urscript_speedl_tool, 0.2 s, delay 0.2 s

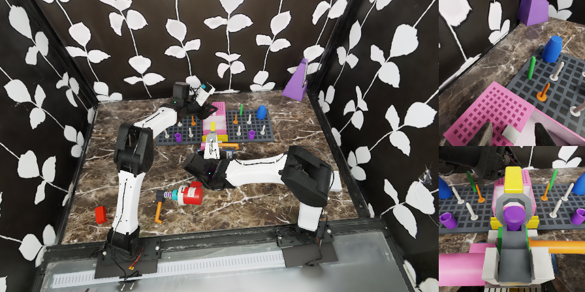R -35 748 466, 0 47 88, 100 2 0, 52. L -41 758 709, 72 48 50, 58 -2 -81, 40. Camera 880, -1 84 55, 100 1 0

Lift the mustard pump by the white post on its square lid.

speedl(in_tool([0.003, -0.004, 0.000, 0.00, 0.00, 0.00]), a=5) # right
rq_move(119) # right
speedl(in_tool([0.000, 0.000, 0.000, 0.00, 0.00, 0.00]), a=5) # left
rq_move(141) # left
